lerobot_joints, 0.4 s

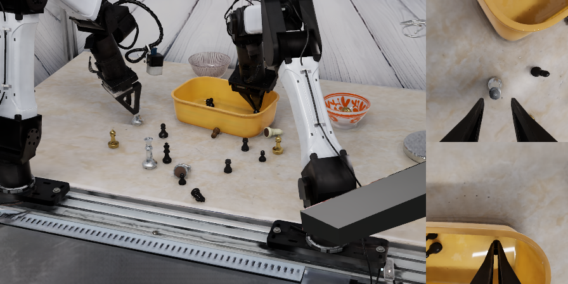R joints 32 141 121 -55 11 38, 481 -55 41, 33 -4 -94, -15 -99 -1, 8. L joints -8 103 64 -37 12 34, 358 220 53, 21 -23 -95, -69 -72 2, 43. Camera -965 -406 731, 84 27 -47, 30 -95 0
{"right_j1.pos": 31.7, "right_j2.pos": 141.3, "right_j3.pos": 121.3, "right_j4.pos": -55.0, "right_j5.pos": 10.9, "right_j6.pos": 38.5, "right_grip.pos": 8, "left_j1.pos": -8.2, "left_j2.pos": 102.8, "left_j3.pos": 63.9, "left_j4.pos": -36.8, "left_j5.pos": 11.8, "left_j6.pos": 34.2, "left_grip.pos": 44}

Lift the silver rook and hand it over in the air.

{"right_j1.pos": 31.8, "right_j2.pos": 142.1, "right_j3.pos": 121.1, "right_j4.pos": -53.4, "right_j5.pos": 12.0, "right_j6.pos": 39.2, "right_grip.pos": 0, "left_j1.pos": -8.8, "left_j2.pos": 104.8, "left_j3.pos": 64.1, "left_j4.pos": -32.9, "left_j5.pos": 12.1, "left_j6.pos": 34.0, "left_grip.pos": 45}
